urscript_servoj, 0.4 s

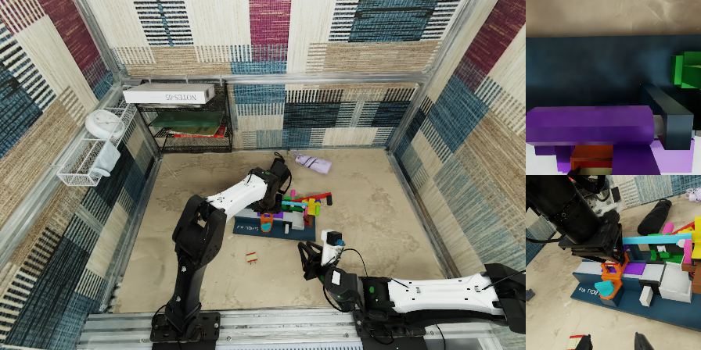R joints 79 58 19 16 51 43, 181 -57 168, 87 43 -26, 30 -86 -42, 29. L joints -38 118 96 -56 -6 -28, 363 50 78, 21 -3 -98, -14 -99 0, 35. Camera -109 69 863, 63 0 -78, -2 -100 -1
servoj([1.3800, 1.0139, 0.3388, 0.2776, 0.8839, 0.7553]) # right
rq_move(171) # right
servoj([-0.6643, 2.0583, 1.6753, -0.9814, -0.1078, -0.4966]) # left
rq_move(155) # left

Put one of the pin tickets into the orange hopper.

rq_move(172) # right
servoj([-0.6642, 2.0560, 1.6690, -0.9760, -0.1077, -0.4965]) # left
rq_move(112) # left
